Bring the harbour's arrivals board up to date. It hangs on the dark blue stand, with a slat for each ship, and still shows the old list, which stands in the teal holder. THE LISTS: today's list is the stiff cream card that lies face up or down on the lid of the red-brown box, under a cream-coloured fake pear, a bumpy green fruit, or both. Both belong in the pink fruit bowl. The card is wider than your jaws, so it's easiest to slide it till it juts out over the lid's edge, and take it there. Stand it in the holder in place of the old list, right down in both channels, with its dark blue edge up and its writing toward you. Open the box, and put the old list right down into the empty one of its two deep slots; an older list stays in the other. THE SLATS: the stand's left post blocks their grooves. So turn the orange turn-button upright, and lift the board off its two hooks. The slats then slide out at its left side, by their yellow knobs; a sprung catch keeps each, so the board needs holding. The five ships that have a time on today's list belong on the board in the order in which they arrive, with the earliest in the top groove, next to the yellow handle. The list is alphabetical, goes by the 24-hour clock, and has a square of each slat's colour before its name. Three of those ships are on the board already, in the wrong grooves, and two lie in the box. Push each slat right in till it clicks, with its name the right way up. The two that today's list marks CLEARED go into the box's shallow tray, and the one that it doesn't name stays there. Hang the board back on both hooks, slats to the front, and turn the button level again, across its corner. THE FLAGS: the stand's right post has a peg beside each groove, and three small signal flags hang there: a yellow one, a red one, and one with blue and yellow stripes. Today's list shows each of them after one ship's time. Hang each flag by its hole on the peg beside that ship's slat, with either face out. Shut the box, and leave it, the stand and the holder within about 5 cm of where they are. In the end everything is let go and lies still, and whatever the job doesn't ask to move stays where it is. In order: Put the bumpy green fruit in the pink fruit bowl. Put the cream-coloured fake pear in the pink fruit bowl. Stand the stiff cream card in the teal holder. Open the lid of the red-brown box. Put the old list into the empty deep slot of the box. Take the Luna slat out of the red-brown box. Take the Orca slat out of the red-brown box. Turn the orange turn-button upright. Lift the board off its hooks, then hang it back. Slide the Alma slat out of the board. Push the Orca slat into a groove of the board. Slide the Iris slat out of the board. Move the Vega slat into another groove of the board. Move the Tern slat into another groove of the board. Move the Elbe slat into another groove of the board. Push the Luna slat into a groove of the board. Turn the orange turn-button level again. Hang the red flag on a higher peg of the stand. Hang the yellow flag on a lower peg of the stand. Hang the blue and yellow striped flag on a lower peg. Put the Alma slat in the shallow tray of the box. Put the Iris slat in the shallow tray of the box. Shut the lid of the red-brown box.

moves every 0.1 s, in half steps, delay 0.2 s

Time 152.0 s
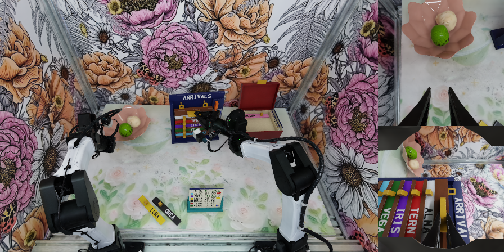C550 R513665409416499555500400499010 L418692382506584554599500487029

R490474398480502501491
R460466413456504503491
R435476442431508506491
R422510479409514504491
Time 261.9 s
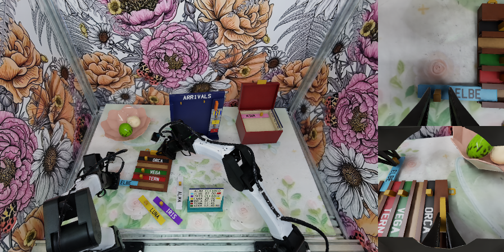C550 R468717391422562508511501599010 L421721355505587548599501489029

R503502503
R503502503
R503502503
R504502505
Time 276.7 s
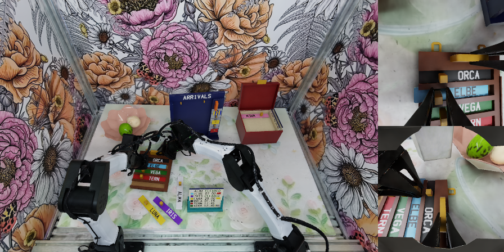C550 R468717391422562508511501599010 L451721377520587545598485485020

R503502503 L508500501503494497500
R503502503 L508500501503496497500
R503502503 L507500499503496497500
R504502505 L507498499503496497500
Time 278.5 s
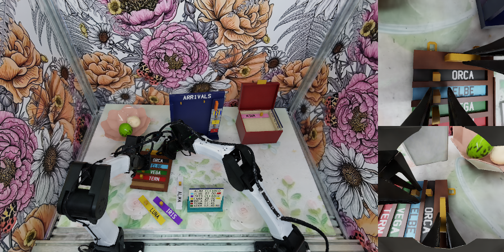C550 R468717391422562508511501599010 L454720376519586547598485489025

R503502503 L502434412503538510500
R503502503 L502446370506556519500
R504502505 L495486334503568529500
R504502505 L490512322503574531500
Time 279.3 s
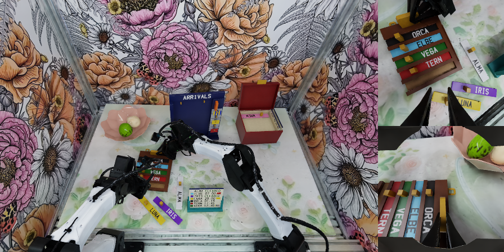C550 R468717391422562508511501599010 L459709341536584540582491443025

R504502505 L477516467501518517500
R503502503 L476510487500508516500
R503502503 L476506497500502513500
R504502505 L476504502500498513500
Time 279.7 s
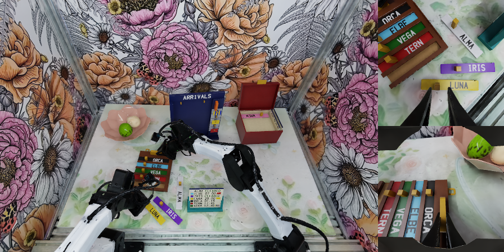C550 R468717391422562508511501599010 L459713330539586533570496429025

R504502505 L476504502500498513500
R504502505 L476504502500496513500
R503502503 L477502504502496512500
R503502503 L481500506502496509500
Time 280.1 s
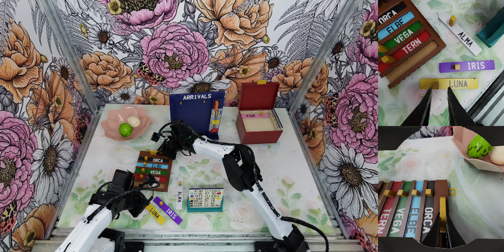C550 R468717391422562508511501599010 L459713329539586532568496427025

R504502505 L485498507502496506500
R504502505 L491498505
R504502505 L497496505
R504502505 L500496506
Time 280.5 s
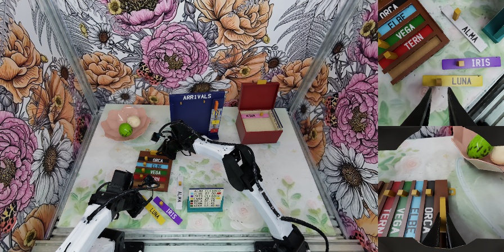C550 R468717391422562508511501599010 L457714329535588532569499428025

R504502505 L501494504
R504502505 L501494504
R503502503 L503494503
R503502503 L503494503
R504502505 L503496503
R504502505 L503496503
R504502505
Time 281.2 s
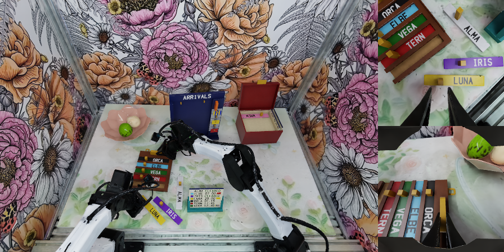C550 R468717391422562508511501599010 L456714329534588533570500428025

R503502503
R504502505
R504502505
R504502505
R503502503 L503510500
R503502503 L504518502
R504502505 L508532504
R504502505 L510546502498502501500
R504502505 L508550501
R504502505 L507542502
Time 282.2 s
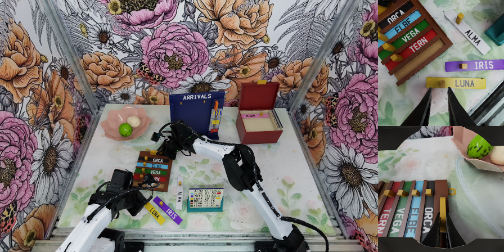C550 R468717391422562508511501599010 L457714331535587536570502428025

R504502505 L504532507
R503502503 L504526507
R503502503 L501524502
R504502505 L499520498
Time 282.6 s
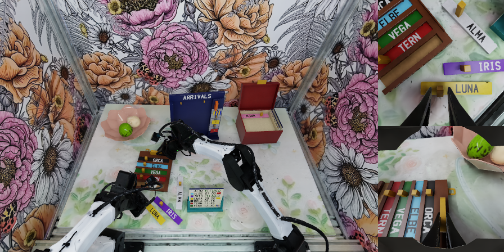C550 R468717391422562508511501599010 L458719331535588532568500427025

R504502505 L498518494
R504502505 L496518493
R504502505 L495518491
R504502505 L494520490
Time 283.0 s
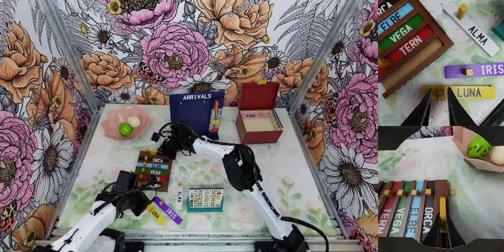C550 R468717391422562508511501599010 L459720333536587534568501427025

R503502503 L495516488
R503502503 L498510494
R504502505
R504502505
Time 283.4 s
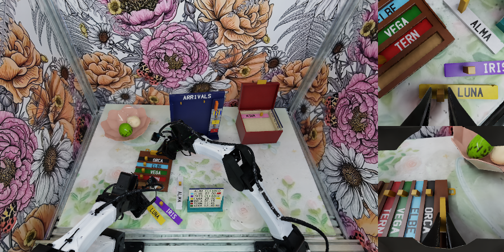C550 R468717391422562508511501599010 L458722331534588533569500428025

R504502505
R504502505
R504502505
R503502503 L499500498499500498474
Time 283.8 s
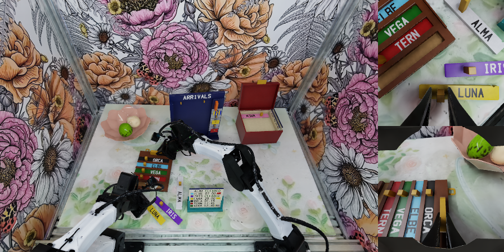C550 R468717391422562508511501599010 L458722332534588534569501428025

R503502503 L499500498499500498474
R504502505 L500500497499500498489
R504502505 L502500499499502498490
R504502505 L502500499499502498490
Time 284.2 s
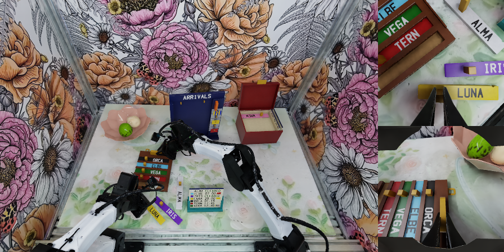C550 R468717391422562508511501599010 L458722332534588533569500428011

R504502505 L502488499
R504502505 L502478499
R504502505 L499462498
R503502503 L497448503
R503502503 L486430512504500499490
R503502503 L475422514
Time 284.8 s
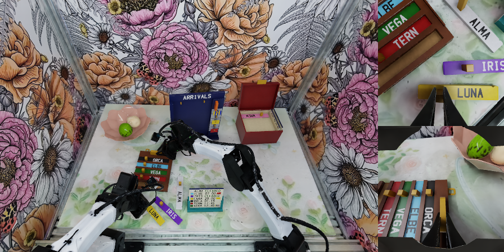C550 R468717391422562508511501599010 L458721331534588532569500428011

R504502505 L449430517500488500490
R504502505 L432442519497478500490
R504502505 L399468526497456500490
R504502505 L377486534496438498490
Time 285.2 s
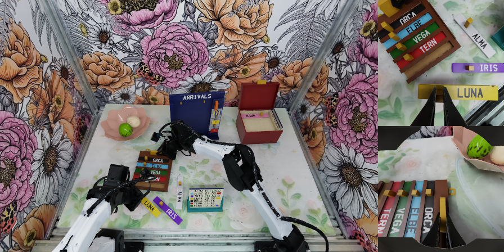C550 R468717391422562508511501599010 L452710335531587537575501434011

R504502505 L357492545499424498490
R504502505 L351488556503418500490
R504502505 L353484567508418504490
R504502505 L351480572512416508490
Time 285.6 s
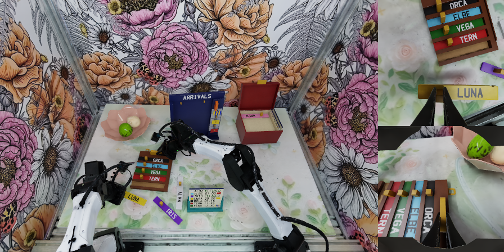C550 R468717391422562508511501599010 L432710338518589541594497465011

R503502503 L375490569512430508490
R503502503 L396500562512442508490
R503502503 L432516555512462508490
R504502505 L455528552511476509490
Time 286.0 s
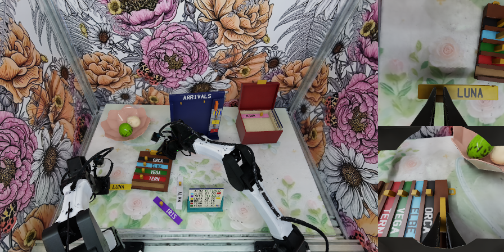C550 R468717391422562508511501599010 L414712345502590544600497503011

R504502505 L471526537511486509490
R504502505 L483528517508490506490
R504502505 L495520504507494505490
R504502505 L500512500505496506490
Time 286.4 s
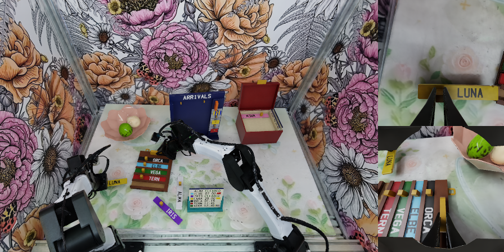C550 R468717391422562508511501599010 L409718350495589545599498514011

R504502505 L503506500505496506490
R503502503 L506502500505498506490
R503502503 L500494506505498506490
R504502505 L495492507505498506490
